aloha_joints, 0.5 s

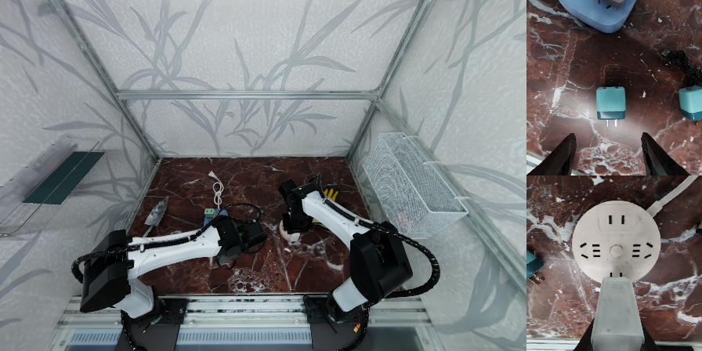R joints 26 94 67 -65 -1 23, 247 -183 95, -3 -2 -100, 6 -100 1, 30. L joints -63 99 70 -61 -18 -91, 181 59 89, 26 17 -95, 47 -88 -2, 61. Camera -48 -58 797, 64 0 -77, 0 -100 0
[-1.101, 1.722, 1.224, -1.073, -0.319, -1.592, 0.66, 0.462, 1.634, 1.174, -1.142, -0.011, 0.400, 0.32]

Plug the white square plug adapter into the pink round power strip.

[-1.101, 1.722, 1.224, -1.073, -0.319, -1.592, 0.65, 0.460, 1.633, 1.158, -1.122, -0.015, 0.400, 0.00]
